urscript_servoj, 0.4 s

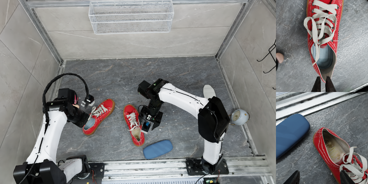R joints 44 111 89 -75 -29 -116, 186 -13 116, -42 28 -86, 41 91 9, 59. L joints 5 68 53 -64 8 38, 223 300 128, 21 -13 -97, -54 -84 0, 10. Camera -102 36 900, 53 -1 -85, -3 -100 -1
servoj([0.7624, 1.9378, 1.5478, -1.3165, -0.5081, -2.0165]) # right
rq_move(93) # right
servoj([0.0945, 1.1830, 0.9170, -1.1120, 0.1463, 0.6555]) # left
rq_move(227) # left

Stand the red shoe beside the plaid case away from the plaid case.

servoj([0.8323, 1.9204, 1.4135, -1.1158, -0.4264, -1.9710]) # right
rq_move(229) # left
